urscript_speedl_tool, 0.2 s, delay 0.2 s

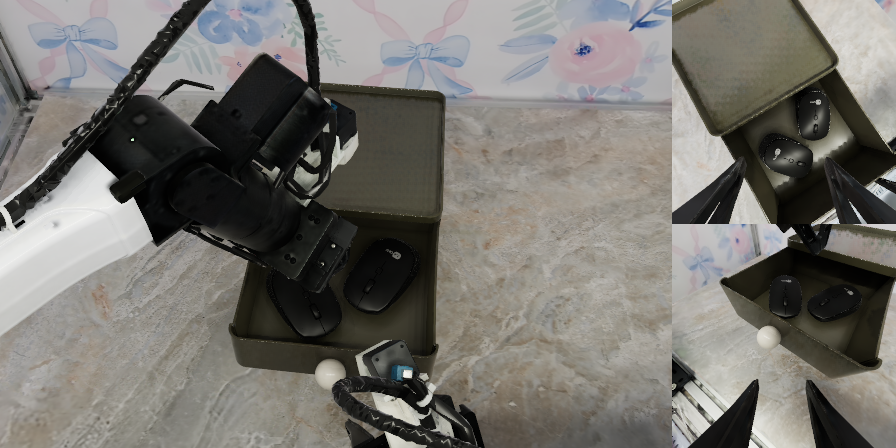R 37 600 239, -40 57 72, 87 -1 50, 49. L -32 527 391, 32 86 40, 79 -1 -61, 79. Camera 778, -1 79 61, 100 1 0

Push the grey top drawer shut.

speedl(in_tool([0.000, 0.000, 0.000, 0.00, 0.00, 0.00]), a=5) # right
rq_move(121) # right
speedl(in_tool([-0.036, -0.069, -0.036, -0.07, 0.15, 0.11]), a=5) # left
rq_move(33) # left
